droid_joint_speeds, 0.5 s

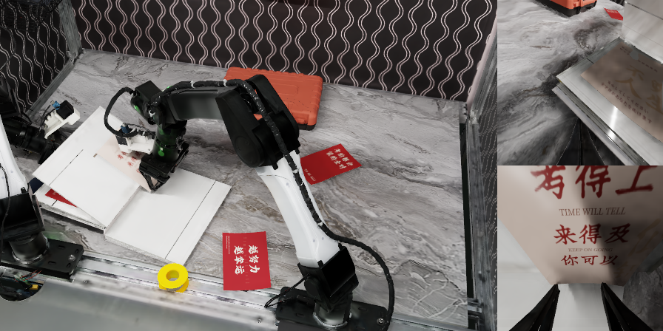R joints 58 127 99 -48 -7 -22, 239 114 49, 3 27 -96, 99 -17 -2, 57. L joints 35 116 56 -46 54 96, 293 344 24, 33 -76 -57, -84 -51 20, 0. Camera -569 -286 938, 70 17 -70, 23 -97 0

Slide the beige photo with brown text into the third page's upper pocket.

[-0.09, -0.28, -0.68, 0.70, -0.19, -0.01, 0.40, 0.00, 0.00, 0.00, 0.00, 0.00, 0.00, 1.00]
